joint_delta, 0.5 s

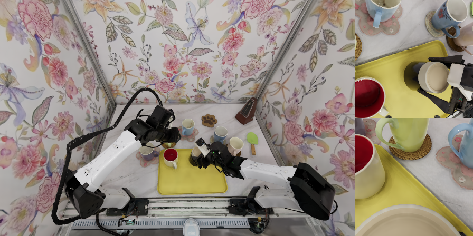R joints 45 72 27 10 -2 0, 244 -50 106, 56 60 -58, 73 -68 -1, 77. L joints -40 76 79 -56 9 -31, 247 66 267, 37 -51 -78, -30 -86 42, 32. Camera -150 62 860, 66 0 -75, -1 -100 0

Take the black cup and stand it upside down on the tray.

R504509496492506499459 L501500503499500501499
